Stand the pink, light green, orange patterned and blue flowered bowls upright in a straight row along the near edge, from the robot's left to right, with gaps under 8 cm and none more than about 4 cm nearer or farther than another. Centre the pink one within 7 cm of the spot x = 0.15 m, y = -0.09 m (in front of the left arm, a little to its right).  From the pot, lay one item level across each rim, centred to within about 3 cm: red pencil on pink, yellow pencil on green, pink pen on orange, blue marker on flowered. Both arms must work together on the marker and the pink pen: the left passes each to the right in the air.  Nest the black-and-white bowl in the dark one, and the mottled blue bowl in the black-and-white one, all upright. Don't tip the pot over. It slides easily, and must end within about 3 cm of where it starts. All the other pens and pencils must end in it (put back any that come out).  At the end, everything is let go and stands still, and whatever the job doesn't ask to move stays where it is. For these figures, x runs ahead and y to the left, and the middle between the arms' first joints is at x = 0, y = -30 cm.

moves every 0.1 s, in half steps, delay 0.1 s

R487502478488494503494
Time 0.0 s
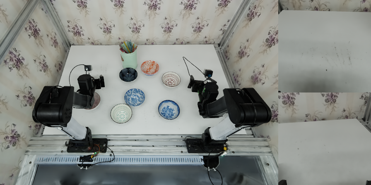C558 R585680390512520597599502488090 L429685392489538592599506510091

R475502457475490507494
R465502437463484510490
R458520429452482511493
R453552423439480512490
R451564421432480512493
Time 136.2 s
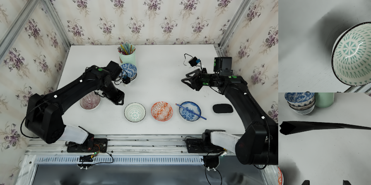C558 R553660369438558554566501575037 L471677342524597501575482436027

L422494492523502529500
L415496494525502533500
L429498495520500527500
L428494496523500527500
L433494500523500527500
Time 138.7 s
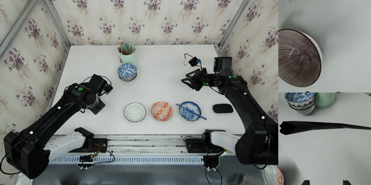C558 R553660369438558554566501575037 L442677338486594532571532437027

hold
hold
hold
L496524515
L490550530
L493550527
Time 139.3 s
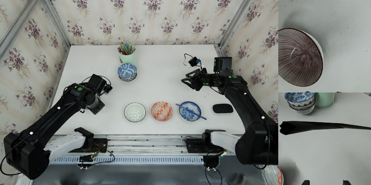C558 R553660369438558554566501575037 L440678339485593533571533438027

L499556529
L505558536506506495500
L504558535506504495500
L506552532505504494500
L511532528506504492500
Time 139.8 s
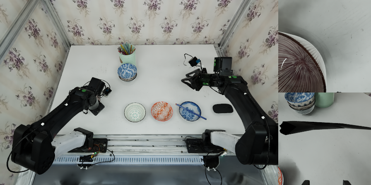C558 R553660369438558554566501575037 L437690342482594530571533438027

L512522524508504493500
L512514517505504494494
L511510508502504494494
L509508504501502496474
L509508502500502497478
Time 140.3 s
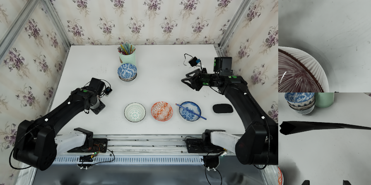C558 R553660369438558554566501575037 L437692345484593533571534438015

L507508500500502497492
L506508502500502497495
L506506502500502497495
L506506502500502497495
L504486501
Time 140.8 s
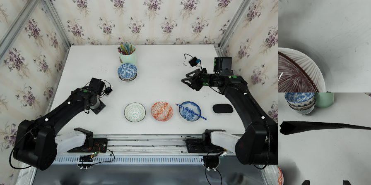C558 R553660369438558554566501575037 L438692346485593533571534438005

L504466498
L504446498
L503426500
L502434504
L499454504
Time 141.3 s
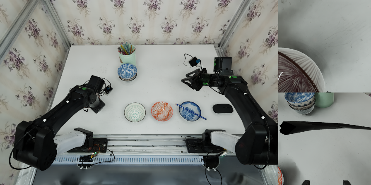C558 R553660369438558554566501575037 L439688345486594531571531437005

L498474499
L497480500
L498478506
L501478508506498499495
L500478510507498500495
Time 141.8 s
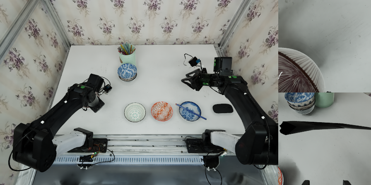C558 R553660369438558554566501575037 L438686344486594530571531436005

L500482510507498500495
L499490504
L499498502
L497500500
hold
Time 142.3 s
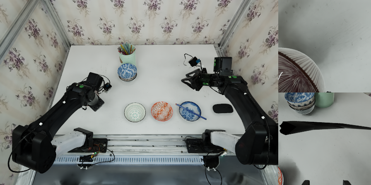C558 R553660369438558554566501575037 L439683345486594533571532437005

hold
hold
hold
hold
hold
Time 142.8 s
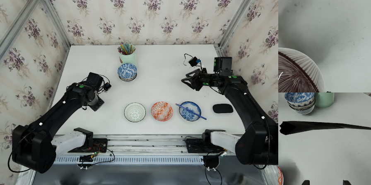C558 R553660369438558554566501575037 L438683345485593533572533438005

L525502483
L549504467
L550504463
L549506454498494499495
L547506450497490500495
L552506447498490503495
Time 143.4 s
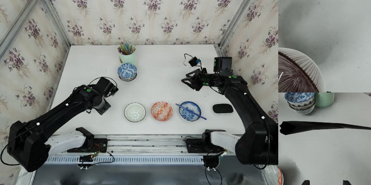C558 R553660369438558554566501575037 L449683340488593535568533435005

L555508446496488502495
L551506451498484503495
L546504455500484503495
L525502469500484503495
L511514478501484506495
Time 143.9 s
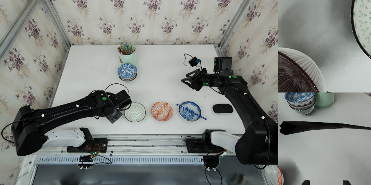C558 R553660369438558554566501575037 L463684330490594534568531433005

L504524485501486506495
L502532484501492508495
L501532486500494507495
L490534490498496509495
L482534494499496512495
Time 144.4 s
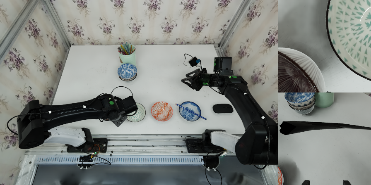C558 R553660369438558554566501575037 L468687327490594534572530437005

L479534495499498512495
L479534495499498512495
L478532496499500512495
L476530495499500512495
L476528495499500512495
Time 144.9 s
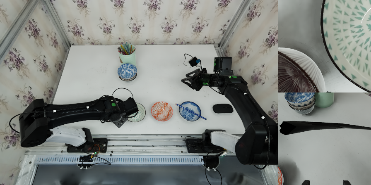C558 R553660369438558554566501575037 L468690327490594534573530439005

L476524495499500512495
L476520495498500513495
L476518495498500513523
L475518494498500513523
L476516492498500513518
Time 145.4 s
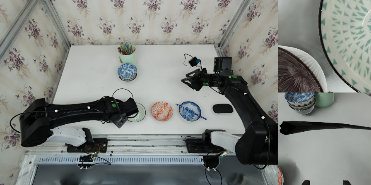C558 R553660369438558554566501575037 L468691328490593535573531439018

L477518491496502512500
L478516489494502511500
L484512491494500508500
L492506494496502505500
L494504495
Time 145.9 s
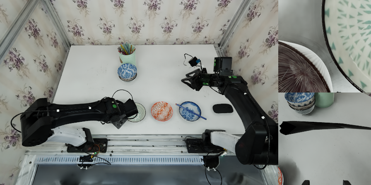C558 R553660369438558554566501575037 L466693327486593534572533439027

L495502496
L497500498
hold
hold
hold
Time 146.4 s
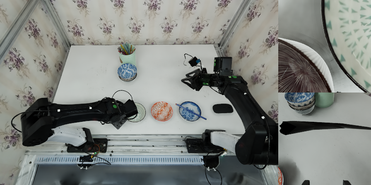C558 R553660369438558554566501575037 L465693327485593534571534438027

hold
L506478492
L509458484
L511430481
L515408484501496496500
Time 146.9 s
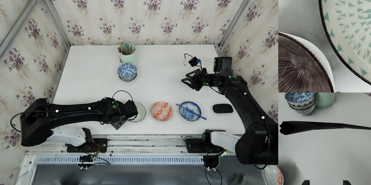C558 R553660369438558554566501575037 L465691325485593534569534437027

L510408520502492491500
L503416552503490490500
L500440577504492488500
L504456585505498486500
L512468584504504485500
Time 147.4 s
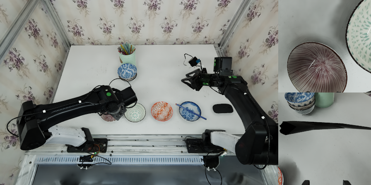C558 R553660369438558554566501575037 L467676333489593535575531442027

L522470591506504482500
L530468597508506479500
L532466598511506478500
L532464601511506478495
L533464604512504477495
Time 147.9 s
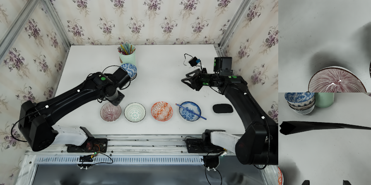C558 R553660369438558554566501575037 L466672348494593536579526444026

L533464604512504477500
L531464605513502475500
L532460608513502475500
L532460608513502475500
L529460609515502476500
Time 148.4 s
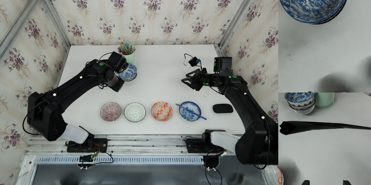C558 R553660369438558554566501575037 L467668365502592539582520447023

L527460607515502476500
L526460606515502476500
L526460609515500476494
L525460611515500476494
L523460609515500476500
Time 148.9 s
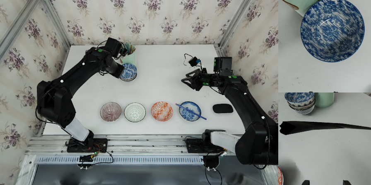C558 R553660369438558554566501575037 L469663383511590542585514449019

L523460609515500476500
L521460605515500476500
L522464598514500478500
L518470580511500481500
L516474569510502483500
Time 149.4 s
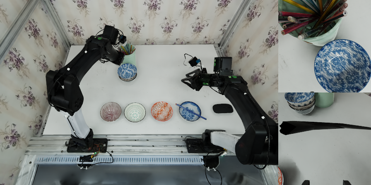C558 R553660369438558554566501575037 L471659400518587546587507452017

L515476561511502486500
L513476557510500487500
L512480551508500489500
L509482544508500489500
L507486540506500489500
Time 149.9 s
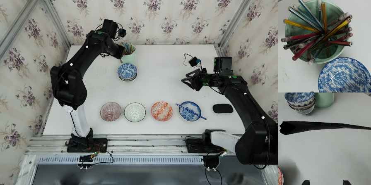C558 R553660369438558554566501575037 L472656408523584549588504452017

L506488539506500489500
L507486540507500490500
L507488538507500490500
L508488533506500492500
L506488529506500492500
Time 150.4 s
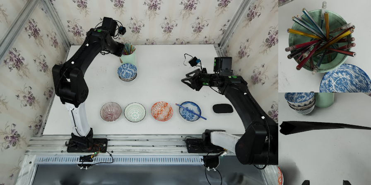C558 R553660369438558554566501575037 L473655411524583550588502452017

L505490524506500492500
L503492522505500494500
L505492521505500494500
L505492521505500494500
L503494520505500494500
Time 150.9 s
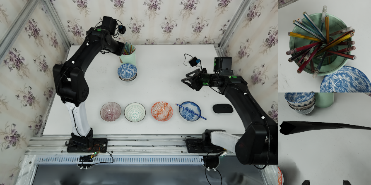C558 R553660369438558554566501575037 L473655412525583550588502452017

L504494515505500496500
L505494514505500496500
L506494509
L504494505
hold
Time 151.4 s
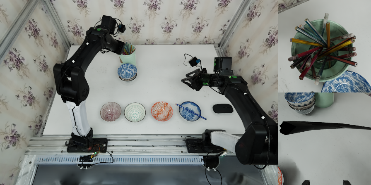C558 R553660369438558554566501575037 L473654414527581551588501452017

hold
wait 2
L498500506501484496500
L498498513503468492500
L496498519506454489500
L493500520504446488500
